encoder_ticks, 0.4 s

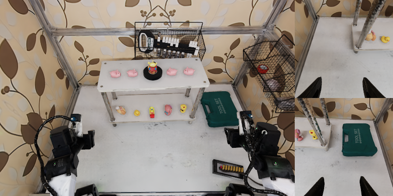R joints -8 37 44 -42 -8 -7, 241 -311 232, 83 5 -56, 5 -100 0, 56. L joints 16 40 42 -41 13 10, 246 336 216, 81 0 -59, 0 -100 0, 65. Camera -117 51 882, 64 1 -77, -1 -100 -2
1957,2474,2554,1572,1953,1966,56,2228,2499,2522,1585,2196,2162,65

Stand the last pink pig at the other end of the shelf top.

1937,2476,2532,1585,1967,1970,57,2228,2499,2522,1585,2196,2162,65
